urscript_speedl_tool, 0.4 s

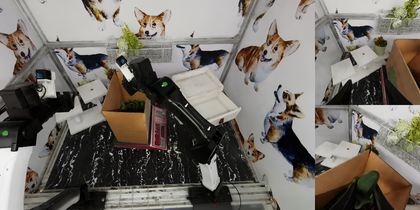R -139 426 516, -58 39 71, 69 -21 69, 29. L -367 410 407, -4 38 92, 100 0 4, 59. Camera 854, 0 76 65, 100 1 0

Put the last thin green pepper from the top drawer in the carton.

speedl(in_tool([0.003, -0.001, 0.000, 0.01, 0.02, 0.00]), a=5) # right
rq_move(183) # right
speedl(in_tool([0.000, 0.000, 0.000, 0.00, 0.00, 0.00]), a=5) # left
rq_move(93) # left
